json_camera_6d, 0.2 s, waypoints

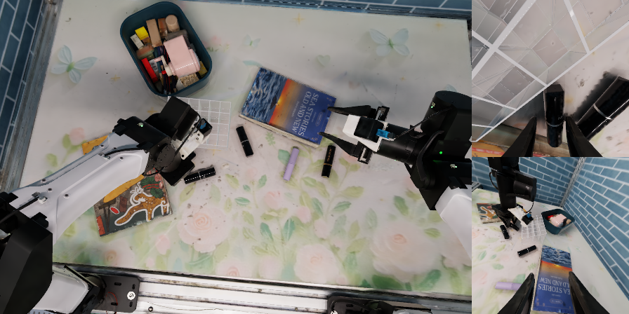R 176 -64 595, -85 -34 40, 32 -94 -12, 42. L -140 20 750, 4 19 98, 69 70 -16, 36. Camera 750, 0 -23 -97
{"right": {"position": [0.176, -0.064, 0.595], "rotation": [-0.414, -0.022, -0.910, 0.315, -0.941, -0.121], "gripper": 0.042}, "left": {"position": [-0.140, 0.020, 0.750], "rotation": [0.718, -0.688, 0.102, 0.695, 0.701, -0.162], "gripper": 0.036}}

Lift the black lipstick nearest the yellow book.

{"right": {"position": [0.176, -0.064, 0.596], "rotation": [-0.414, -0.024, -0.910, 0.315, -0.942, -0.119], "gripper": 0.042}, "left": {"position": [-0.139, 0.020, 0.748], "rotation": [0.714, -0.691, 0.110, 0.699, 0.696, -0.161], "gripper": 0.036}}
